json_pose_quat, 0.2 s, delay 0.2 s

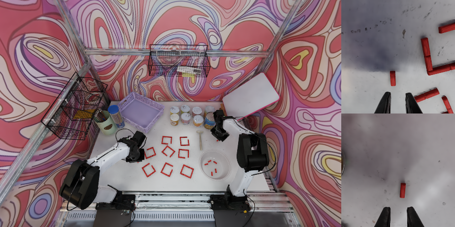R 373 -312 52, 16 -18 -97, -78 -62 -1, 18. L 222 214 46, 11 1 -99, 14 -99 0, 19. Camera -101 17 896, 63 0 -78, 0 -100 1
{"right": {"position": [0.373, -0.312, 0.052], "rotation": [0.050, 0.894, -0.431, 0.111], "gripper": 0.018}, "left": {"position": [0.222, 0.214, 0.046], "rotation": [0.002, -0.996, -0.069, -0.057], "gripper": 0.019}}

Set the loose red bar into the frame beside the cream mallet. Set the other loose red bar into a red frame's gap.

{"right": {"position": [0.373, -0.318, 0.046], "rotation": [0.068, 0.886, -0.445, 0.114], "gripper": 0.019}, "left": {"position": [0.223, 0.218, 0.045], "rotation": [0.011, -0.995, -0.081, -0.058]}}
